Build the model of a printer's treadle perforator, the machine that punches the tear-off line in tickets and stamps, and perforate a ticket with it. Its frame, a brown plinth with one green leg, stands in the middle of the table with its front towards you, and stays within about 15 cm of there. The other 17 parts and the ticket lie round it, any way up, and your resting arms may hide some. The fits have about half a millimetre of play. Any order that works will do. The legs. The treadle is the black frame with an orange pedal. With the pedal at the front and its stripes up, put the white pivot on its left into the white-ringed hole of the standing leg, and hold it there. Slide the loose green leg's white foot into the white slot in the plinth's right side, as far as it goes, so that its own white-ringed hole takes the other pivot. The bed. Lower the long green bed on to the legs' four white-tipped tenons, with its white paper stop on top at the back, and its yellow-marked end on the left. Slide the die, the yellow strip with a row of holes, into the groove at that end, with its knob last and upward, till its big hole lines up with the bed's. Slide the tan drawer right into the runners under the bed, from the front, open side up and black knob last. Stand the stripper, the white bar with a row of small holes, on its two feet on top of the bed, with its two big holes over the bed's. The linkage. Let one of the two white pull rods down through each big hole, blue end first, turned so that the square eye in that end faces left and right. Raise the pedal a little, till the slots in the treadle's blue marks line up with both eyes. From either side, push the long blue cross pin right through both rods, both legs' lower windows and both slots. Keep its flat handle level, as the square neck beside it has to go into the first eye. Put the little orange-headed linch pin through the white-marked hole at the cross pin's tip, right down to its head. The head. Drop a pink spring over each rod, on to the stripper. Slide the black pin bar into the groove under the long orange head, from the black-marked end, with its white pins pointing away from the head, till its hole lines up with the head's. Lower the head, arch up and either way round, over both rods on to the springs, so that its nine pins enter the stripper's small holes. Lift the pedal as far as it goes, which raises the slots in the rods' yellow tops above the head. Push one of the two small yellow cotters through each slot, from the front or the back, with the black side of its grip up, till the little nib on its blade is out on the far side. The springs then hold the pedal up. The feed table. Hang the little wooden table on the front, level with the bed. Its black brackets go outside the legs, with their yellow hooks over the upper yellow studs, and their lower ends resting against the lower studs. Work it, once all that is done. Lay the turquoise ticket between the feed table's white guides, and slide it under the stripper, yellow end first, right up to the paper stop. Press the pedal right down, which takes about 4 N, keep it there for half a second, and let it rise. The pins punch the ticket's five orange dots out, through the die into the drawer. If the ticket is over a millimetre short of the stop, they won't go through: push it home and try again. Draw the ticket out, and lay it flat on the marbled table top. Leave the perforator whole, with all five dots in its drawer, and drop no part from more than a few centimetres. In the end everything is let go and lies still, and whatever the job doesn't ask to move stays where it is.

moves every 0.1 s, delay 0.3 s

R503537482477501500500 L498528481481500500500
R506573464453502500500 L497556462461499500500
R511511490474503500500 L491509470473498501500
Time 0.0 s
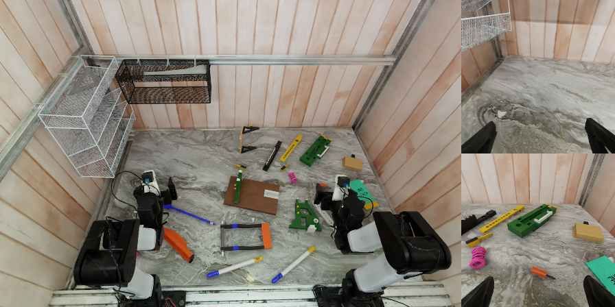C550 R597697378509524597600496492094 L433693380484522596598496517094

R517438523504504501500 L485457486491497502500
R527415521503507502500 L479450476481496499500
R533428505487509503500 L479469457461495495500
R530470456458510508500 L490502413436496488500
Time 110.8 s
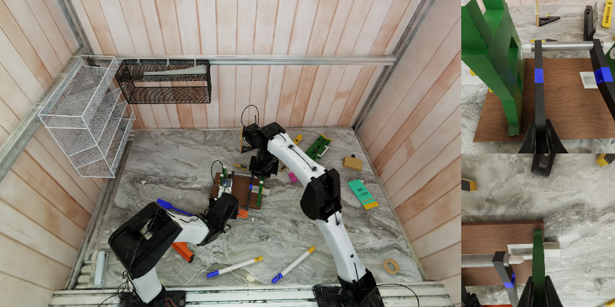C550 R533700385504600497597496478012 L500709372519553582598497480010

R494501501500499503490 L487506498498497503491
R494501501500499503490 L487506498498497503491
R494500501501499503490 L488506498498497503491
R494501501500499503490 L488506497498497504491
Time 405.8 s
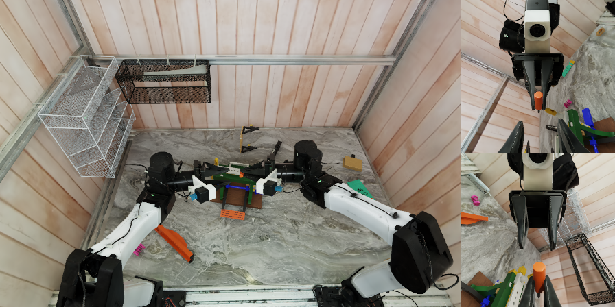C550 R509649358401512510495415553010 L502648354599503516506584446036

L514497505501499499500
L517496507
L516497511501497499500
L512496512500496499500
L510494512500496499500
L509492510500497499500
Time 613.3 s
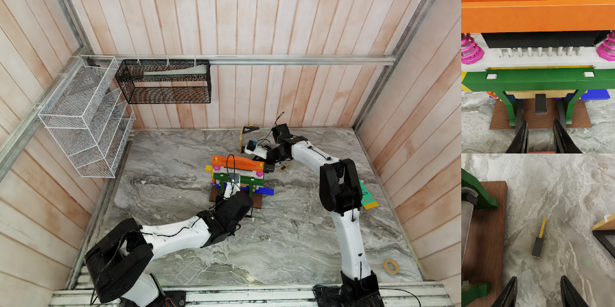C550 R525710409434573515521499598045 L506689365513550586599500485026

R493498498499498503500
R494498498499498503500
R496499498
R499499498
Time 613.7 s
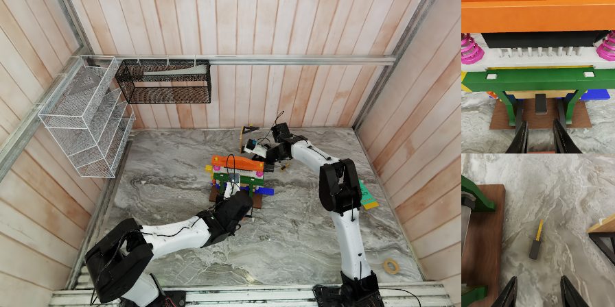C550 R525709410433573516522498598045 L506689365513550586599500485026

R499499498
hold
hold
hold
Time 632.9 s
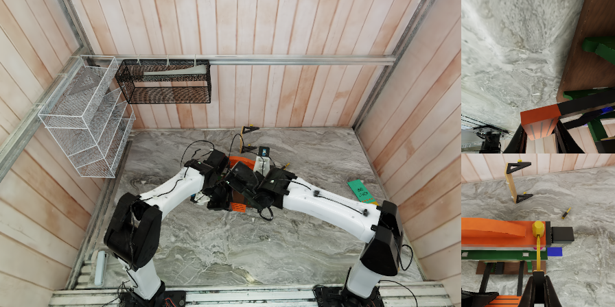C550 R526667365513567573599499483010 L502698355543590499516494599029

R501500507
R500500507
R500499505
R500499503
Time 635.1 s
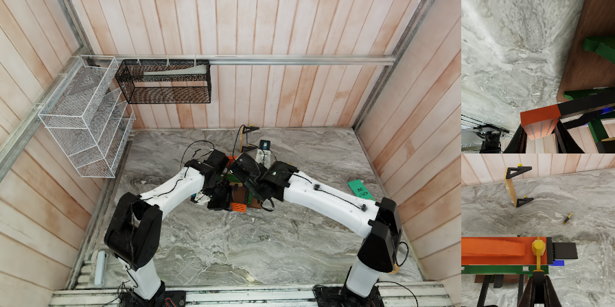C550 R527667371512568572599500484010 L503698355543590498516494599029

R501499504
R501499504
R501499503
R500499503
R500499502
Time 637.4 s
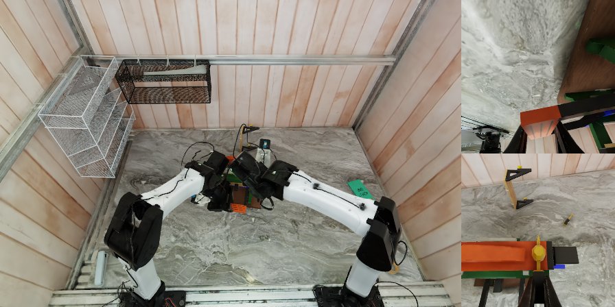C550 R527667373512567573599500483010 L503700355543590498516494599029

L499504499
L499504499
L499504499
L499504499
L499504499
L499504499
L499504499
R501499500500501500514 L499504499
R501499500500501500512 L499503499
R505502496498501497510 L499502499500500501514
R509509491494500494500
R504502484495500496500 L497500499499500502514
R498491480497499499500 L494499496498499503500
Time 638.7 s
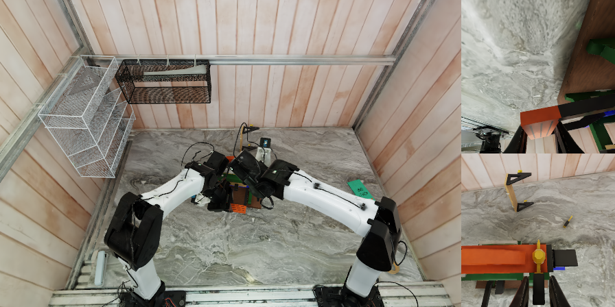C550 R527665373513566574598500483021 L503700355543590499516494599030

R498488476497499499500 L490490496498499503500
R501490473496499498500 L486481496
R519497467491500491500 L484473498499499502500
R533500462487501486500 L484465500
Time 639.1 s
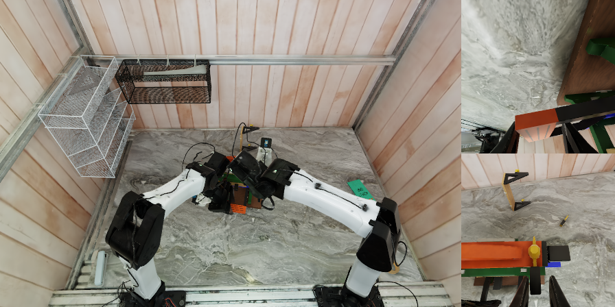C550 R527663371514567573598499482021 L503701355544590499516494599045

R543499462483504490500 L486469501
R546496464481508495500 L489475497
R542496476479514507505 L491481495
R538499486478519516505 L492483495
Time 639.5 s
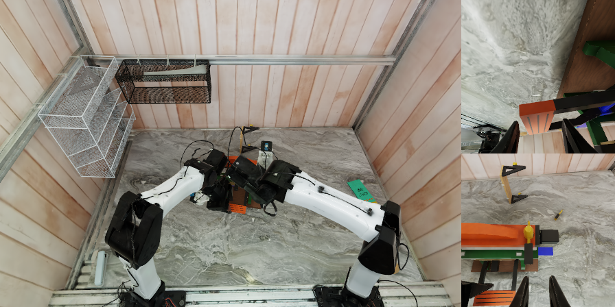C550 R530661363518569570598492483021 L502698356543590498515496599045

R543504507480527519505 L493482496
R545508521481531519500 L493482497
R543521536482531516500 L494484498
R536538545481530512500 L495490499
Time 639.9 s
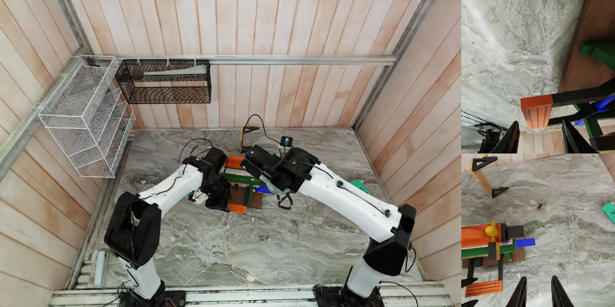C550 R542655361522579558595497468026 L501697356542591497515497599045

R521558545480522509500 L497497498
R509565544481516509500 L499502499
R498567540484510510505 L500502500
R491564541487506511505 L500502501
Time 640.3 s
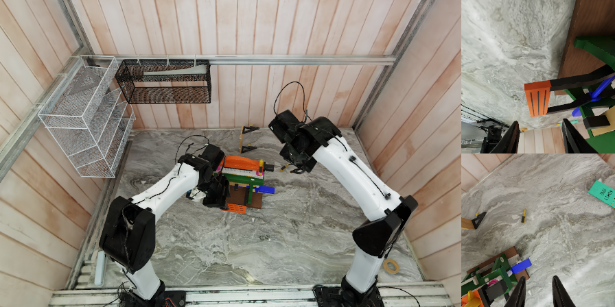C550 R559656377527587542577508436028 L499692355543590498515494599045

R487568538489503510500 L500502501
R485572537489501509500 L500502501
R485575531489499507500
R483575528489497506500
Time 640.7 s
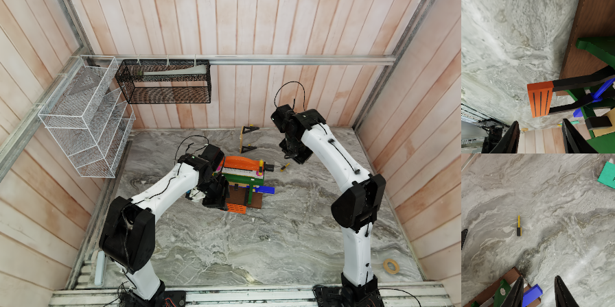C550 R562674393527592529566504425032 L499692355542591498516495599045

R484566519490495506500
R485556513491495505500
R489537504493496505500
R491523499494497505500
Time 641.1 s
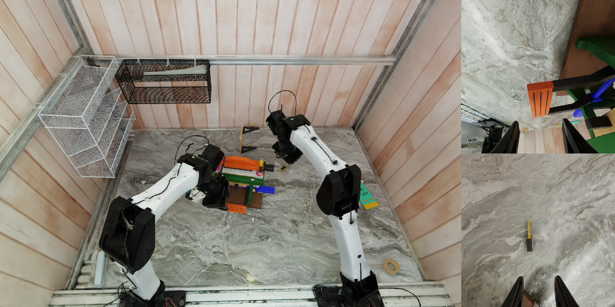C550 R560695405525594522565501424032 L499692355542591498516495599045

R494515494494497504500
R495514492493498504500
R496514492493498503500
R496514491493498503500
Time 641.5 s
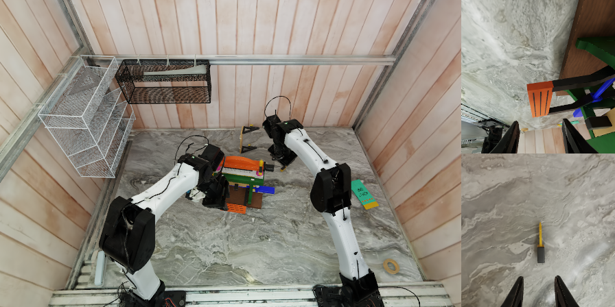C550 R558703409523595522566501425032 L499692355542591498516495599045

R497514492493498502500
R498513492494499501500
R500510493495499500500
R501504496
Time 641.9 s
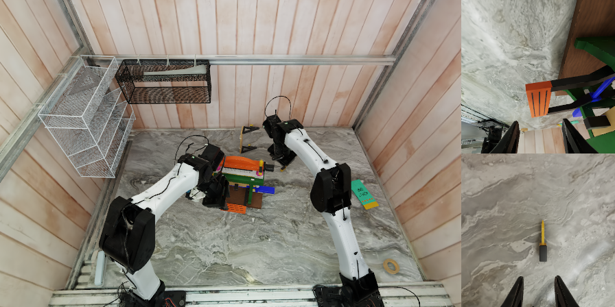C550 R557703409520596521567502426032 L499692355542591498515494599045

R501500498
hold
hold
hold
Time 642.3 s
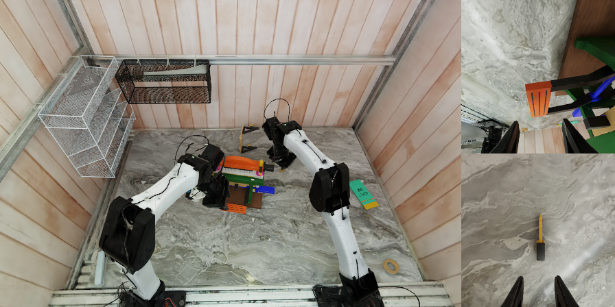C550 R556706407519597516568499427032 L499692355542591498515494599045

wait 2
R501508507503500501500
R501515511505500501500
R501519513505499501500
R502515511505499501500
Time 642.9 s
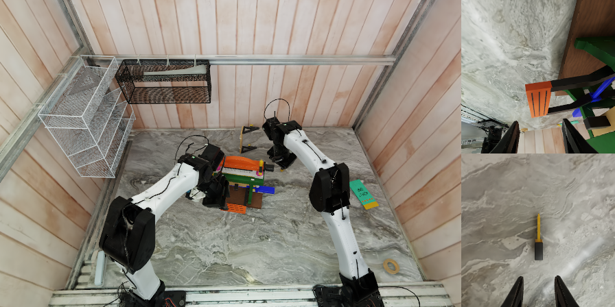C550 R556707407519597516568499427032 L499692355542591498515495599045

R501509511505500501500
R502509507503500501500
R501504506503500500500
R502506503
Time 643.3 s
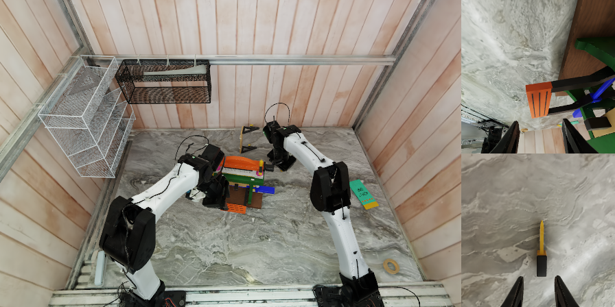C550 R557713409519597517568499427032 L499692355542591498516495599045

R502508500500500499500
R503510498
R504509498499500499500
R504509498
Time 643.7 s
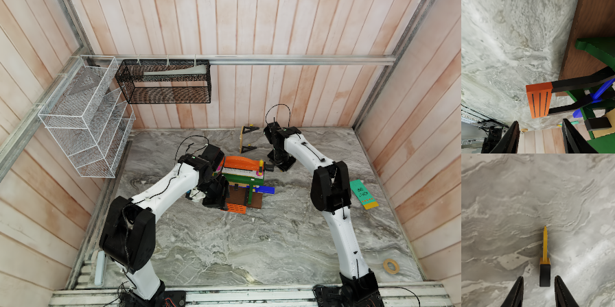C550 R558715410519597518568501427032 L499692355542591498516495599045

R503506500
R502505500
R501505499
R501505499
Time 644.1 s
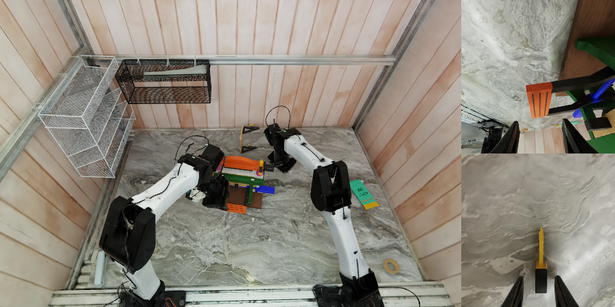C550 R558716409519597517568500427032 L499692355542591498516495599045

R501505499
R501503500
hold
hold
R501501500500500500480
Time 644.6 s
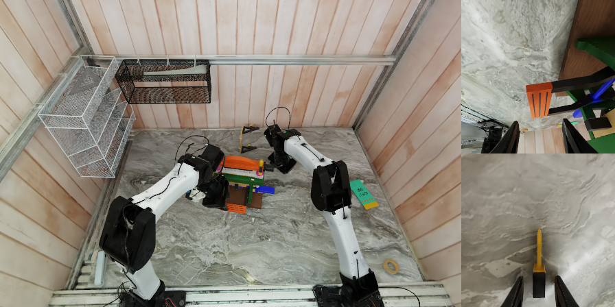C550 R559718409519597517568499427032 L499692355542591498516495599045

R501501500500500500480
R501501499500500500489
hold
hold
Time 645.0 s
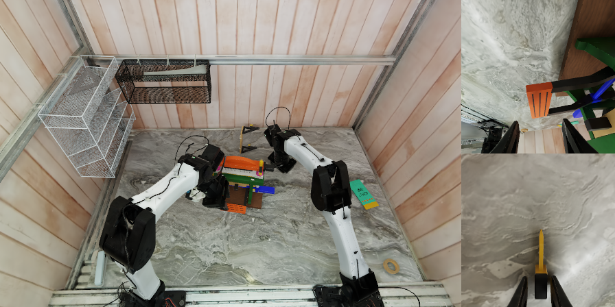C550 R559718410519597518568500427019 L499692355542591498516495599045

hold
R500501498499501500487
R500501498499501500487
R500501499499500500491
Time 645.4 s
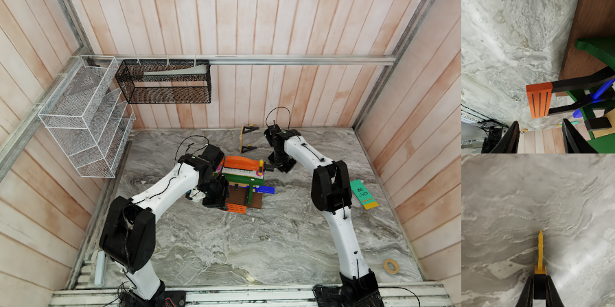C550 R559718410519596518568500427013 L499692355542591498516495599045

R500501499499500500491
R500501499499500500491
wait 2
R500491499
R500482498
R499474500
R498467502
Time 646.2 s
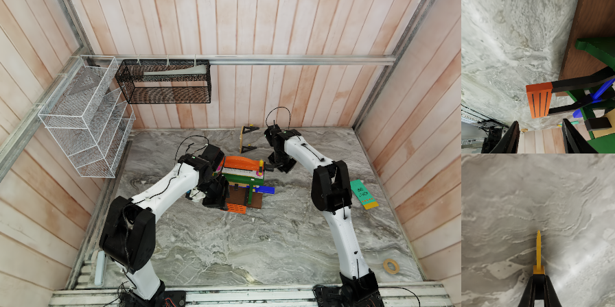C550 R559718409520596518568499427010 L499692355542591498516495599045

R498474503
R499485500
R499493500
R498494501
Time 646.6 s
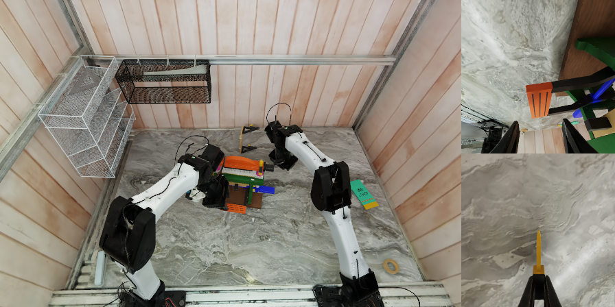C550 R559712409520597516568498427010 L499692355542591498516495599045

R498493503
R497493504
R497493504
R497494504
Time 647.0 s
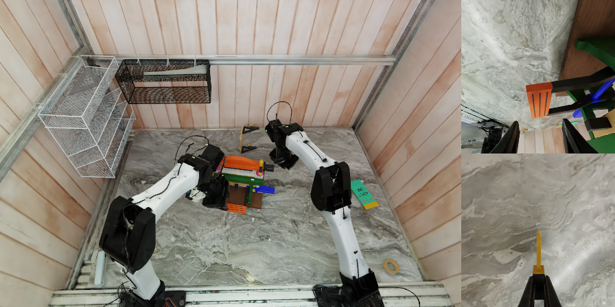C550 R559711408520597515568497427010 L499692355542591498516495599045

R498496502
R498498501
hold
hold
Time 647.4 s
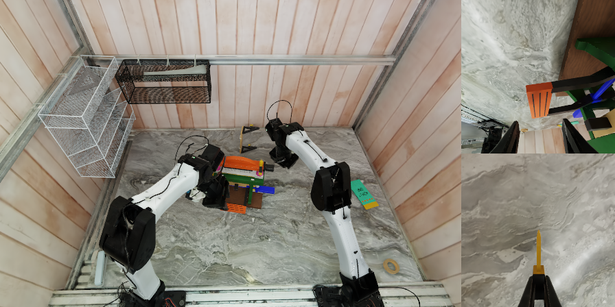C550 R559710409520597516568498427010 L499692355542591498516495599045

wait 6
R507496491497502498490
R514492481494503496491
R523484467491504494490
R529476457490505492491
R530460445491505490490
R529449439493504490491
R520448435498501491491
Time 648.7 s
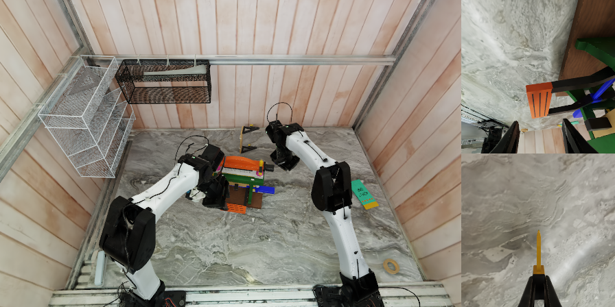C550 R561710404522597510567492426010 L499692355542591498516495599045

R511453435502499493491
R489463446512494500491
R471471461522490507491
R459485462525484512491
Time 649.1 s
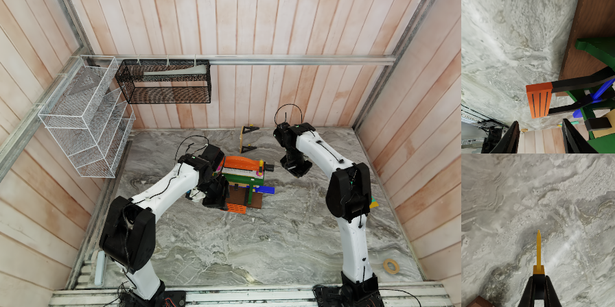C550 R569698386528596503563483425010 L499692355542591498516495599045

R452494460525480515491
R452511457518474512491
R454522457512470509491
R466533464503472502491
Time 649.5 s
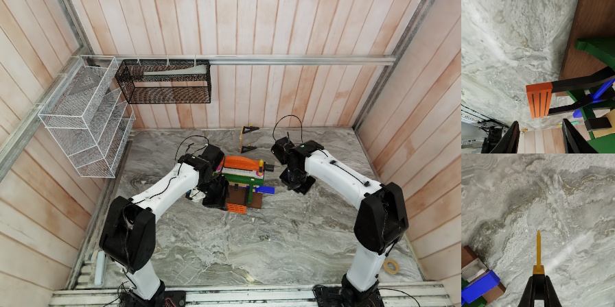C550 R561691367521596520574498433010 L499692355542591498516495599045

R477539468496475497490
R482533485496480495491
R482531495497482495490
R484527502498486496490
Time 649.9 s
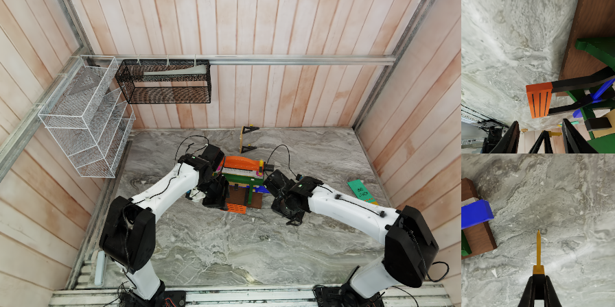C550 R549699350508595530590507456010 L499692355542591498516495599045

R487523503499488497491
R492521502499491498491
R495523500499493498491
R497525498499495498491
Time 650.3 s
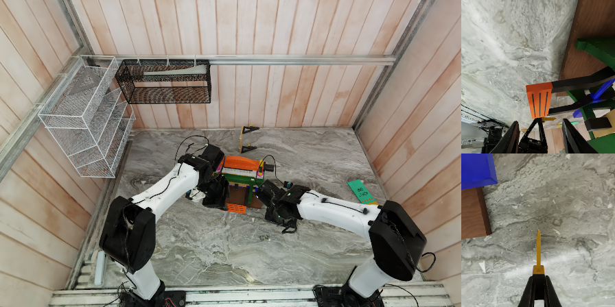C550 R544707348507596528595502470010 L499692355542591498516495599045

R498525498499496498491
R498518498500497499491
R498511499
R499507498
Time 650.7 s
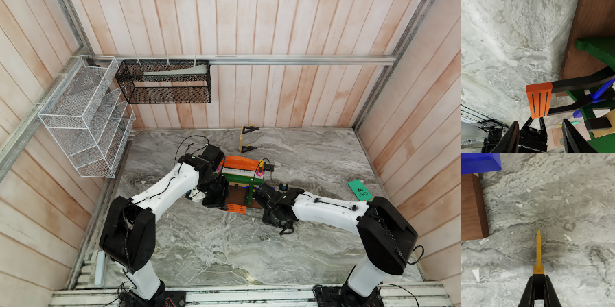C550 R543713349507596528597500475010 L499692355542591498516495599045

R499505498
R501506496499498498491
R501506496499498498491
R501506496499498498491
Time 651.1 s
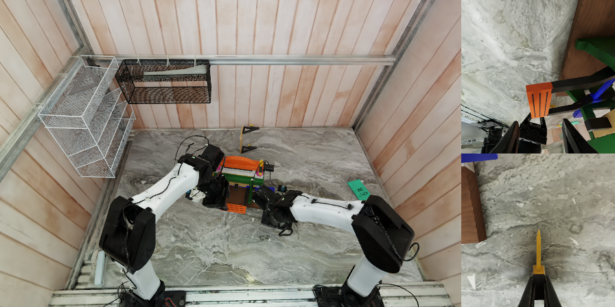C550 R543715349506596529597501475010 L499692355542591498516495599045

R502504498
R501502499
hold
hold
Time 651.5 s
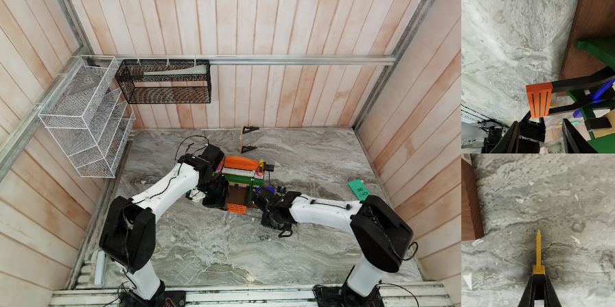C550 R543717348507596528597500477010 L499692355542591498516495599045

R501500500500500500515
R501500500500500500515
R501500500500500500513
hold
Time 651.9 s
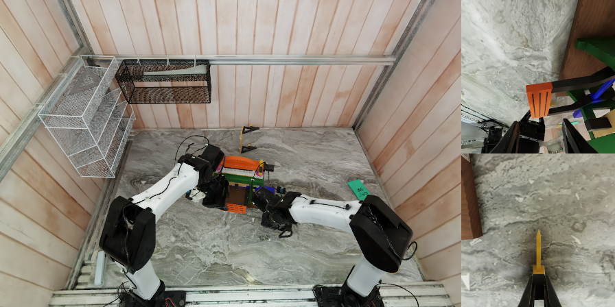C550 R543717348507596528597500477011 L499692355542591498516495599045

hold
hold
R505500496498500497500
R510501491496500495500
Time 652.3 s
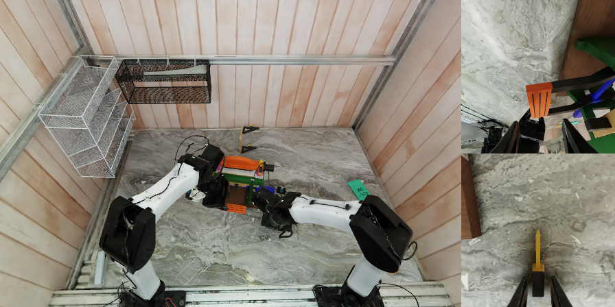C550 R543717348507596528597499477024 L499692355542591498516495599045

R505489492498500497500
R498476495500500500500
R496469497502501502500
R496463501503502504500
R501467501502504503500
R506474500500504501500
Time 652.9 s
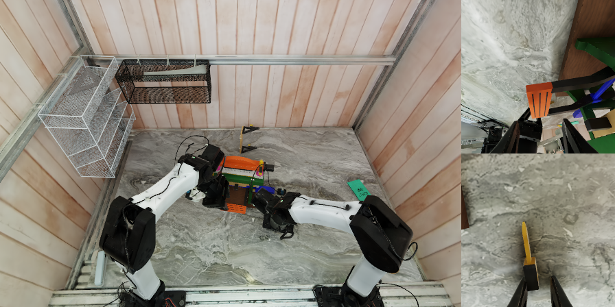C550 R544716346510596525598496479024 L499692355542591498516495599045

R509478500499504500500
R510478501499505501500
R511476502499505502500
R511476503499505502500
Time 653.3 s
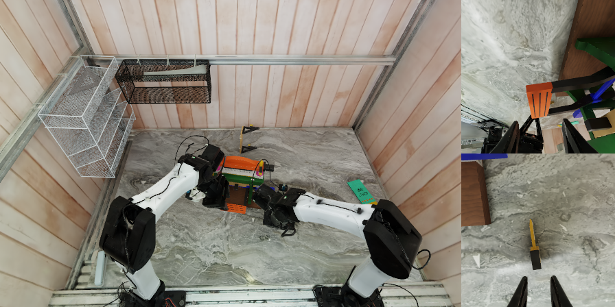C550 R544709346508596526598498478024 L499692355542591498516495599045

R511477501499504502500
R510478500499503502500
R511478500498503503500
R511477501498502503500
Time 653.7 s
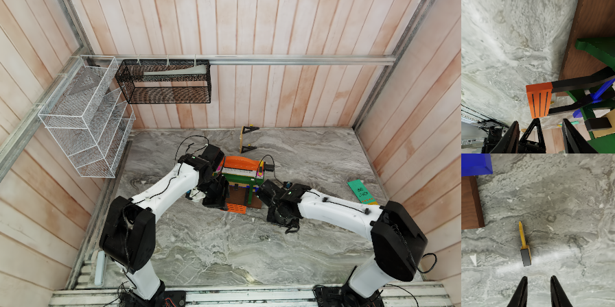C550 R547705346510596525597496475024 L499692355542591498516495599045

R511477501499502503500
R511478500499501503500
R511478499499501503500
R512478500499501503500
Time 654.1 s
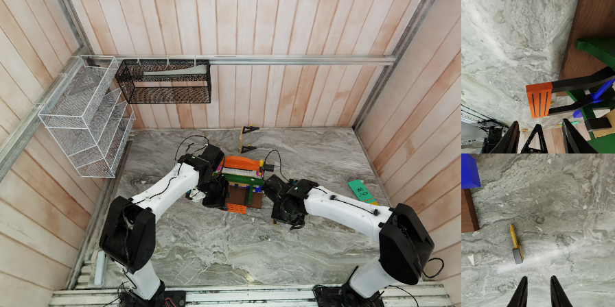C550 R551702346510597522596496472024 L499692355542591498516495599045

R512478500499500503500
R512479500499500503500
R512479499499500503500 L504498496503505501500
R512480499499500503500 L507497492505510502500
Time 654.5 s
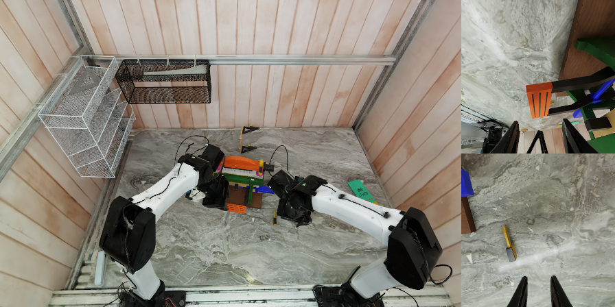C550 R555698346510597521595497470024 L499692355542591498515495599045

R512479499499500504500 L508496488509518507500
R512479499499499504500 L508494485513525511500
R512479499500499504500 L505492485518530518500
R512480499500499504500 L502488487522532522500
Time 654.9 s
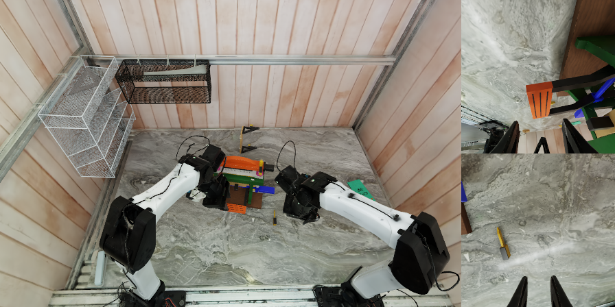C550 R559695346509598520595497470024 L500693354541591498520493598045

R512481498500499504500 L504483488525534524500
R512481499500499504500 L506481488526535524500
R512481499501498504500 L510481491527537523496
R512480499501498504500 L513482494528538522500
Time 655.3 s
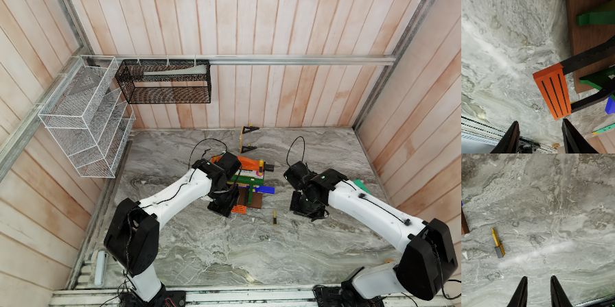C550 R563692346508598519595498470024 L503694348525597500549487586045

R512480499501498504500 L527484504531540518495
R511481499501498504500 L541487512533542515500
R512481499502495503500 L558497514531543509500
R513481498502492502500 L569507513528543506500
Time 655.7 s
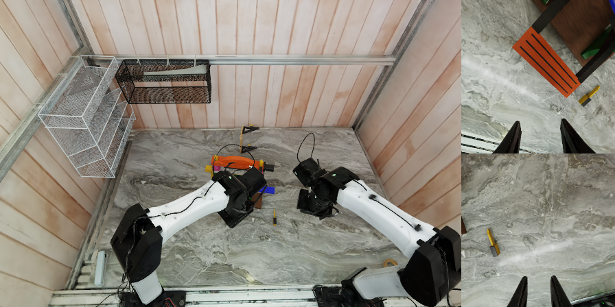C550 R568689346506598518595500470024 L509692341508598516581485556041

R518479498503486501500 L562519510522537508500
R522477497503480500500 L552524509519531510500
R533471496506480500500 L541522512516522509500
R542467494508482500500 L534518514515517506500
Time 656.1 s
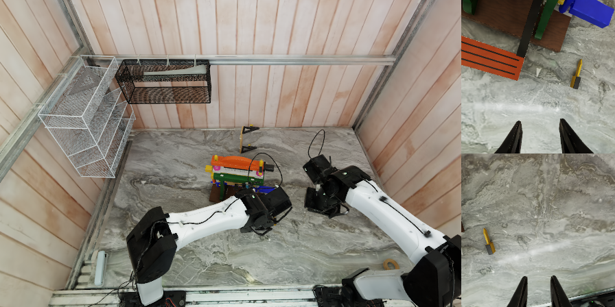C550 R573686346505598519596501474024 L525696339508594534598487512039

R553462489512491499500 L531509516514513503500
R559459485515498498500 L530504515513512500500
R556460481516507498500 L525497513511509499500
R550463479515513498500 L519491511509506498500
